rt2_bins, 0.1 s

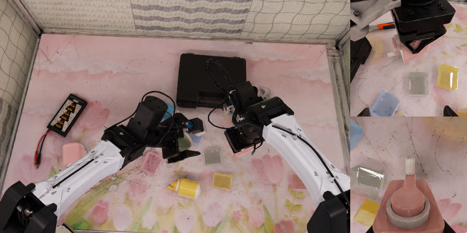R 310 -163 108, 2 0 -100, 43 -90 1, 55. L 295 -20 152, 13 -80 -59, -99 -16 0, 77. Camera 77 22 911, 35 1 -94, 5 -100 0

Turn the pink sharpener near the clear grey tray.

0 130 128 127 128 128 142 219 128 128 128 128 128 128 47
